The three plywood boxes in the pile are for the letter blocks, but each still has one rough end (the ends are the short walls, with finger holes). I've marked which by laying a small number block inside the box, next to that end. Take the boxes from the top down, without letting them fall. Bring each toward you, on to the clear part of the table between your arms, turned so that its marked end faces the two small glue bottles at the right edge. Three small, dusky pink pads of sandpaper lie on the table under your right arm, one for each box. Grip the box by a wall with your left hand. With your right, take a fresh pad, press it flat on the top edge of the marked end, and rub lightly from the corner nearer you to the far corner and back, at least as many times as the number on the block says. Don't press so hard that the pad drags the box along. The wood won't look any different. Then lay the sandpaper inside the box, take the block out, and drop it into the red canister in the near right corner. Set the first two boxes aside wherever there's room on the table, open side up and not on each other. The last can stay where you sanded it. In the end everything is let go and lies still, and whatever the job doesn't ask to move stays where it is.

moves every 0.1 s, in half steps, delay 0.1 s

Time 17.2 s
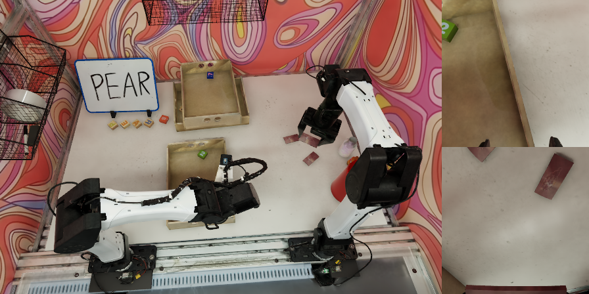C559 R565674359488599499588510454058 L503688326509575566599498490039

L480526528507468511500
L463514535507480513500
L476508526507488513500
L483510513507494513500
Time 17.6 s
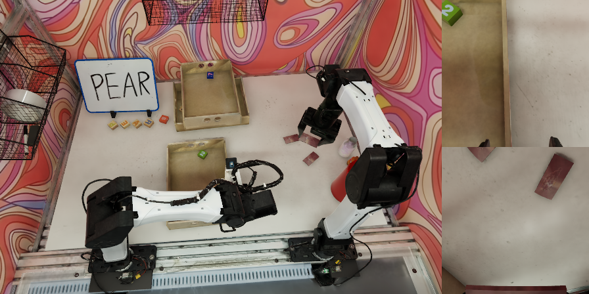C559 R565674359488599499588510454058 L506690327499574567600496506039

L485510507505496512500
L485510507505496512500
L485510507505498512500
L488508505505498512500
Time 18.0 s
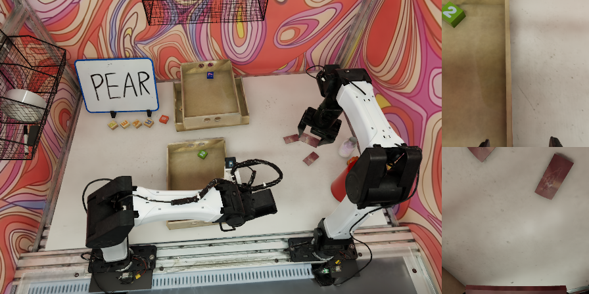C559 R565674359488599499588510454058 L505691328497574567600497507039

L492504503503498508500
L494500503501498506500
hold
L504494500
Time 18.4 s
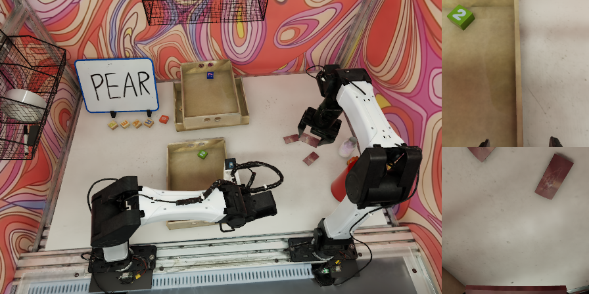C559 R565674359488599499588510454058 L503692328493573568600502508039

L504496500
hold
hold
hold
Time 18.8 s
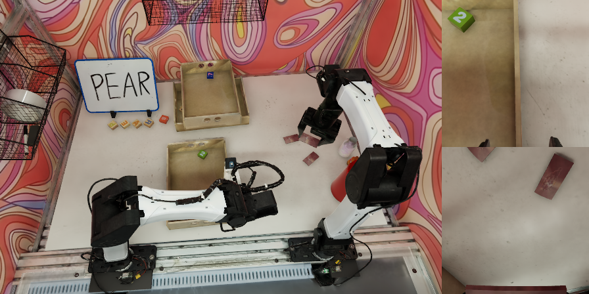C559 R565674359488599499588510454058 L503691329493572569600502509039

L505512506494502498500
L507522515486504497500
L507538533478504494500
L506552545470502494500
L504558545472502494500
L507558537478504494500
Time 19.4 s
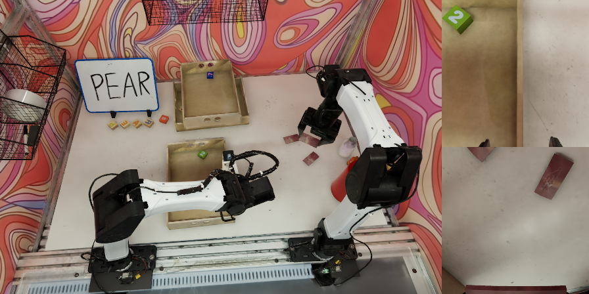C559 R565674359488599499588510454058 L502696335491577563599501512039

L512552521486506495500
L515548511490508495500
L510552505492508497500
L502554504494506499500
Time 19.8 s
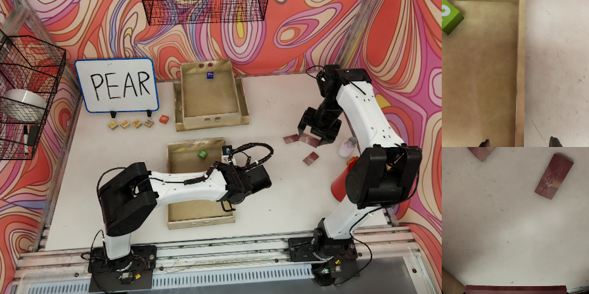C559 R565674359488599499588510454058 L502702340492581558599501513039

L498544502494504499494
L498534498494504499494
L500522496494504498487
L499518494494504499490
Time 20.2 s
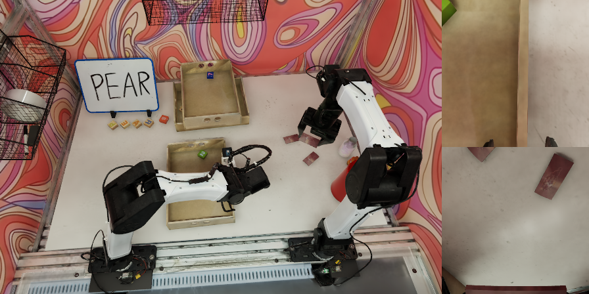C559 R565674359488599499588510454058 L502707342491581558599502513031

L499518494494504499485
L497518494494504499490
L497518492494504499494
L497518492494504499500
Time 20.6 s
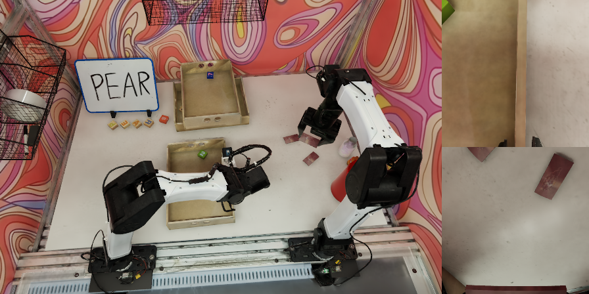C559 R565674359488599499588510454058 L502707342492581558599501513014

L499512494494504499500
L502506496
L500502498498502500486
L498500498500502502486
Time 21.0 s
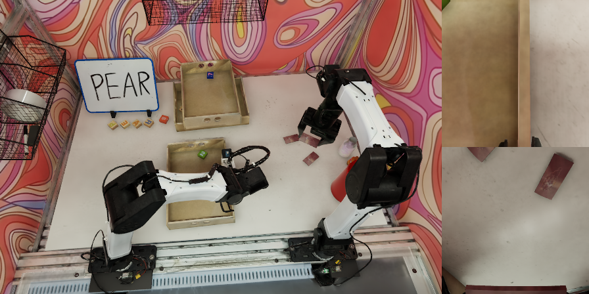C559 R565674359488599499588510454058 L502709341493582556599501511010

L490494499501500506494
L484490499501502510494
L480462504506504519494
L475434510510506525494
L485412511514516525494
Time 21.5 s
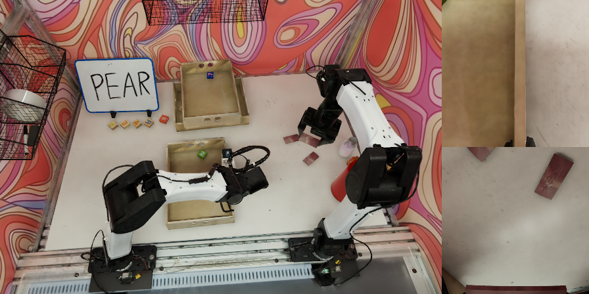C559 R565674359488599499588510454058 L501708341492583555599503510007

L503396516520524520494
L522400504521542508494
L537404493522556500494
L540416475520568496494
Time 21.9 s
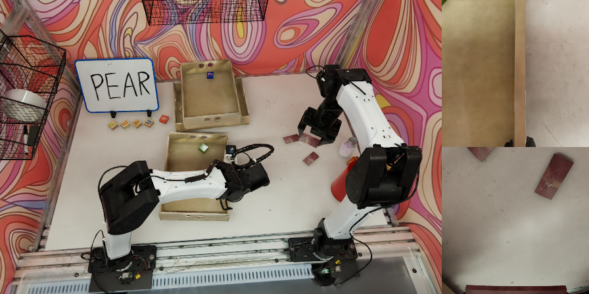C559 R565674359488599499588510454058 L501702341492582557599511498007

L541432463519574494494
L540444457517578493494
L542446457515580491494
L541442461515582487494
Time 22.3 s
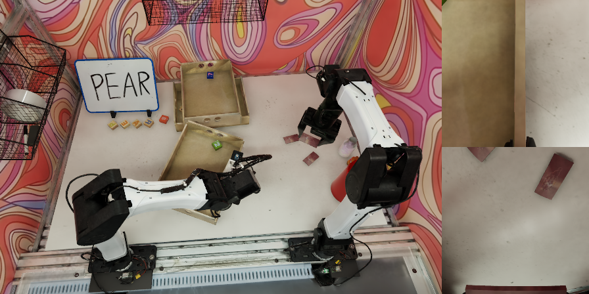C559 R565674359488599499588510454058 L502698334512581558593512464007

L543438465517584483494
L538438475519584484494
L535436485520586482494
L528434500522586482494
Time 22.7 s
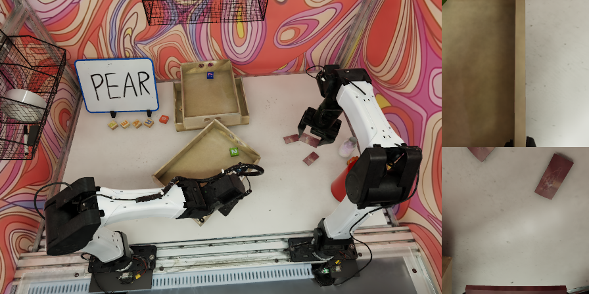C559 R565674359488599499588510454058 L503698326534581547571511431007

L523432508524588480494
R482502495498504500490 L517440507524588480494
R465506491496506500490 L514448505524590480494
R431514480490506499490 L510466503520582482494
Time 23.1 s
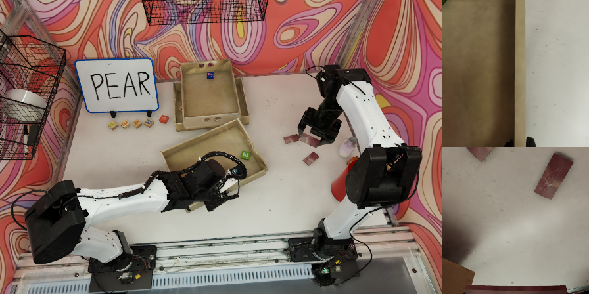C559 R564675359488599498588510453058 L499697327549581532541510409007

R402518474486504499490 L506478502513574483494
R386522470484504499490 L508494499507556485494
R384526468482504498490 L506512499499540488494
R388526467484506499490 L505530488493524493494
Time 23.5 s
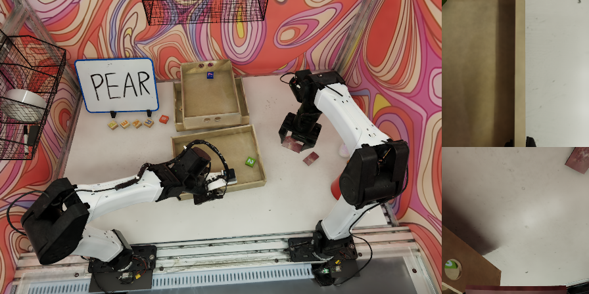C559 R549678355490599491589505456058 L495701327557581516515509401007

R390524467484506501490 L505534486490512495494
R407518462490506501490 L507524489492506495506
R423516457492504501490 L510512495495504494500
R454510450 L509506493496504496509
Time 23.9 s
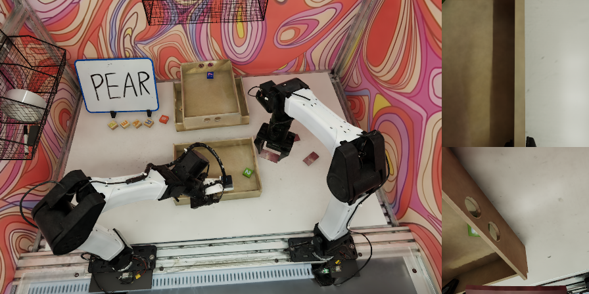C559 R532683349492598483590500457058 L492709325554584507510501401007

R477510438 L509504493496504496500
R495502445500504502490 L509502493496504496514
R497486460504502504490 L509500493496504496500
R496482480506500504490 L508496495498504496496
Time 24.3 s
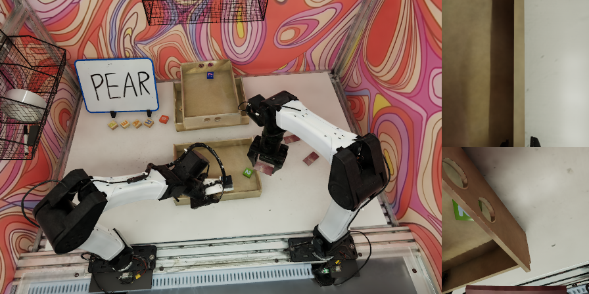C559 R529687340493598479590497457058 L492710324554584506510500400016

R495486488 L512488497499502494490
R497490492 L512488497499502494500
R497488492 L512488497499502492500
R497488492 L512488497499502494500
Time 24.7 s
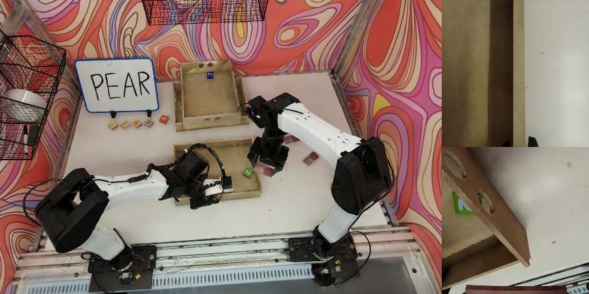C559 R529686339493598480590498457058 L491710324553584505510500400009

R497488492 L512488497499502494500
R499490494 L512488499499502494500
R500492496 L510488499501502494500
R500496496 L510490501
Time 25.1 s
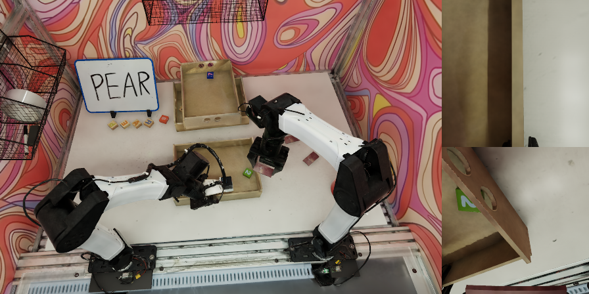C559 R529685338492598482590500457058 L492710324554584505509500400010

L508490501
L506492502
L506492504
L504492504
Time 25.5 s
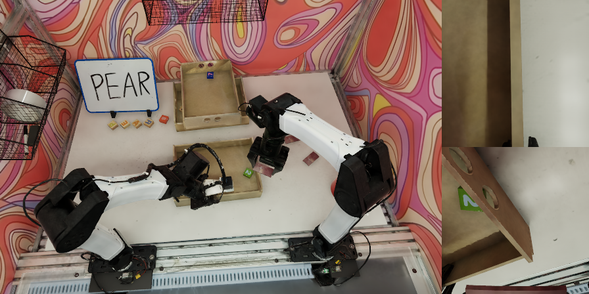C559 R528684338491598482590500457058 L492710324555583504509499400010

L504494504
L504494504
L504494504
L502494504
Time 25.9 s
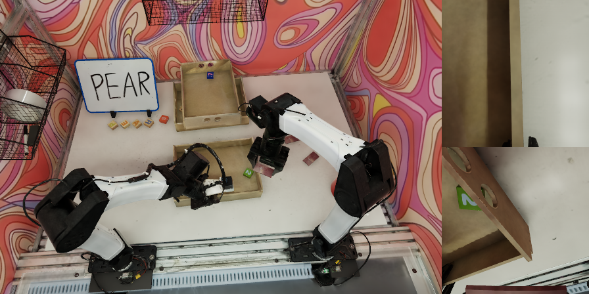C559 R529684338492598481590500457058 L492709324556583504508499400010

L502496504
hold
L498502502
L496504502
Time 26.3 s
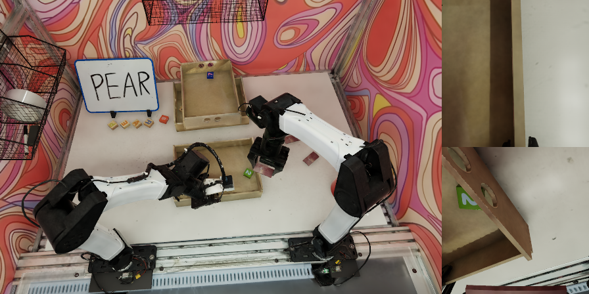C559 R529684338492598481590499457058 L493708324557582504508500400010

L496504502
L496504502
L498504502
L498504502
L498504502
L498504502
R496512502502500502490 L500502502500496500490
R492526501504500504490 L502500502500492500490
R489544491506500504490 L500500500500496500494
R485552487506498504490 L500502498500498500494
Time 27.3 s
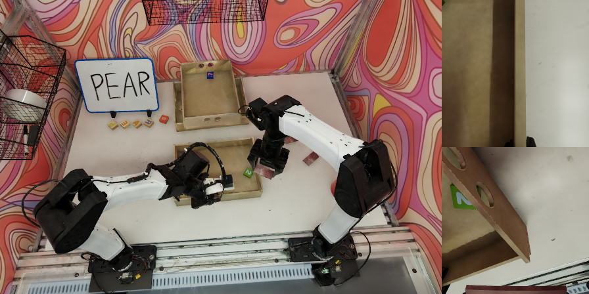C559 R529687336492598480590499457058 L493709324556583505510499401007

R486550481506498504490 L500502498502498500494
R486546479506500504490
R490534477506500504490
R492526477506500504490
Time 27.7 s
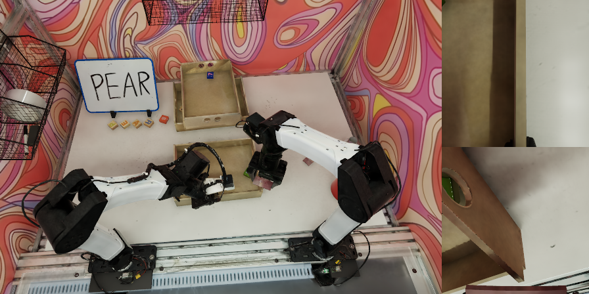C559 R529695330493598479591497459058 L493709324556583505511499401007

R493516487506502504490
R495512494506502504490 L498502498
R495506516510500503490 L495506492498502500494
R493502532512498503490 L493508485496506502494
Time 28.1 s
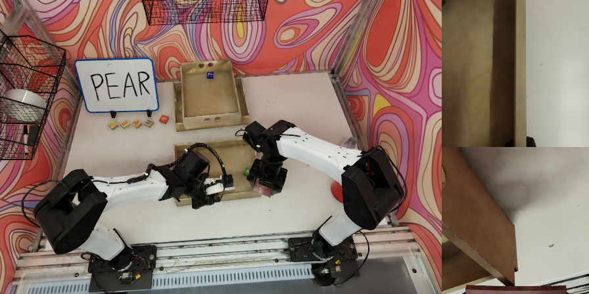C559 R529698326493598480592498460058 L493708324556583506512500401007

R490500567512496503490 L493508483496506502494
R488500599510496503490 L495510484496506502494
R484504637508496501490 L495508484496506502494
R489510652504494496490 L495508484496506502494
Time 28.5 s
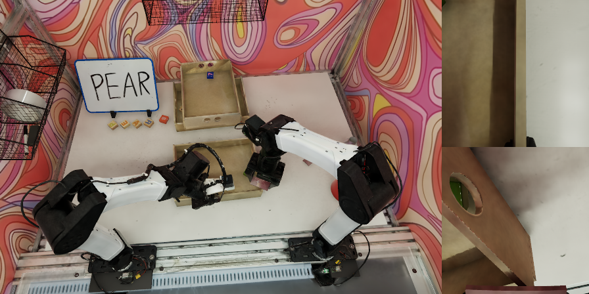C559 R526697335490598483591502459058 L493709324556582506512500401007

R493510654501494494490 L495508484496506502494
R495508652497494494490 L495508486496506502494
R499508634493494493490 L495508488496504502494
R502510617491496493490 L495508492
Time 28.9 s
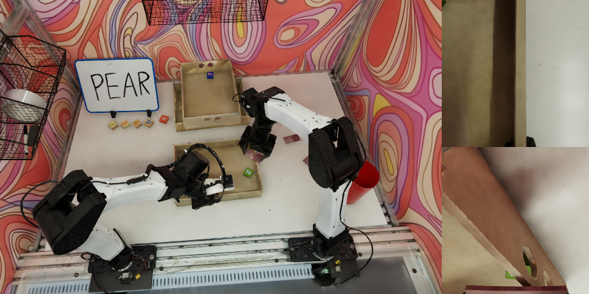C559 R522697361489598485591504459058 L493709324556582507512500401007

R507506579487496493490 L494508496498500504494
R509502555485496493490 L494506499
R509498517487498493490 L494506503500496504494
R509498493488498495490 L493504507
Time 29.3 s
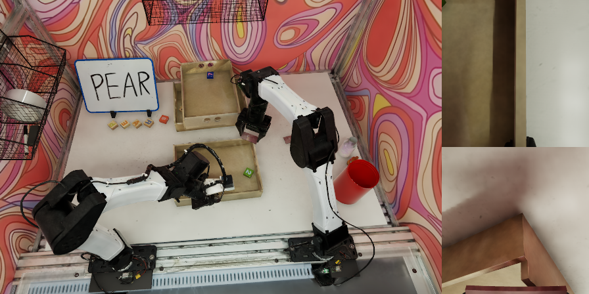C559 R521696377489598483591503459058 L493709324556582507512500401007

R512506449490500497490 L493506507500494502494
R512508427 L493504509500494502494
R513508391500502502490 L493504509500494504494
R507498372504504504490 L493504509500494504494
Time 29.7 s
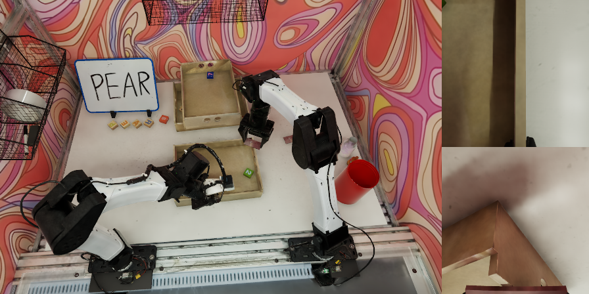C559 R524698368492597477591497459058 L493709324557582506511500401007

R506504358504504504490 L493504509500494504494
R503504368508506505490 L493504509
R502506386512506505490 L494506505500496504494
R503506398512506505490 L494506503
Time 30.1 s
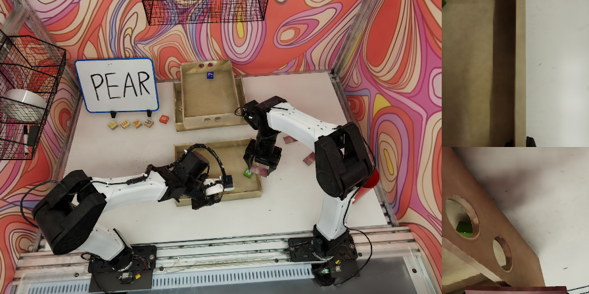C559 R527698341494596474591495460058 L493709324557582506511500401007

R500504432514504505490 L496506498498500504494
R498502456516504503490 L495506494498502502494
R494502501516502503490 L495506492496504502494
R494504530516500503490 L495508488496506504494
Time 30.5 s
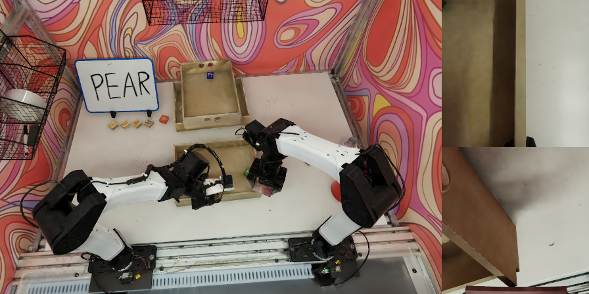C559 R528697326492597479592499461058 L493709324557582506511500401007

R492506572514498501490 L495508486496506504494
R491506602512496499490 L495508486496506504494
R488508640508496499490 L495508486496506504494
R489510656506496497490 L495508486496506504494
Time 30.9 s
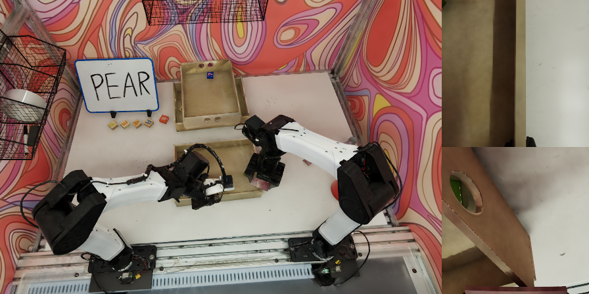C559 R526697334490598482592502460058 L493709324557582506511500401007

R493510658500494496490 L495508486496506504494
R495508652497494494490 L495508488496504504494
R499508634493494493490 L495508490496504504494
R502510615491496491490 L497506494
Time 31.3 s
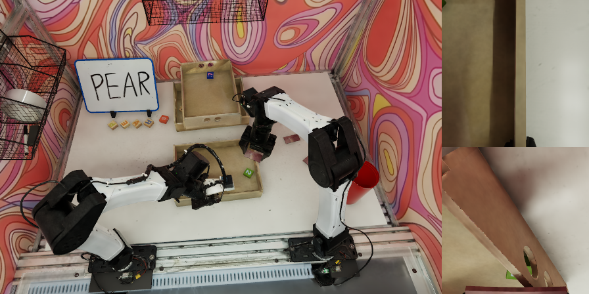C559 R522697361489598485591504459058 L493709324557582506511500401007

R507506579487496493490 L496506498498500502494
R509502555485496493490 L496504504500498502494
R511498517487498493490 L496504506
R509498493488498495490 L495504510500494502494
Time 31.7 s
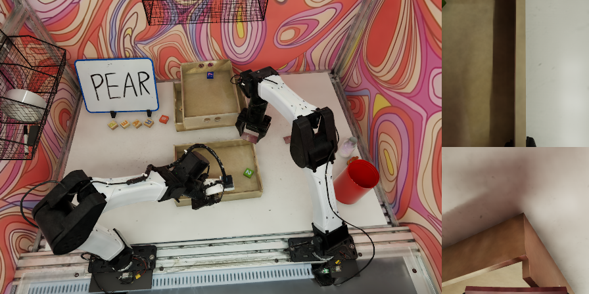C559 R521697377489598483591503459058 L493709324557582506511500401007

R512504451490500497490 L493504509500494502494
R512508429496502500490 L493504511500494502494
R513508389 L493504509500494504494
R505498374506504504490 L495504510500494504494
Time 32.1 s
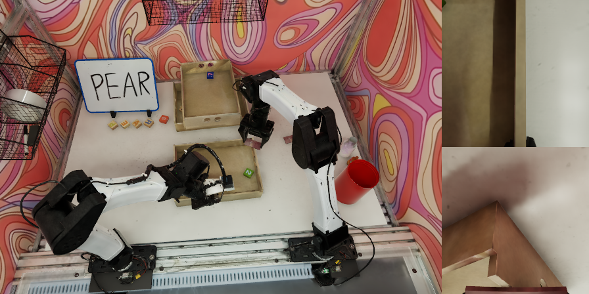C559 R524698368492597477591497458058 L493709324557582506511500401007

R504504360504504504490 L495504510500494502494
R503508372510506505490 L493504509500494502494
R503508388516506505490 L496504506
R502506400520506506490 L498504502500498502494
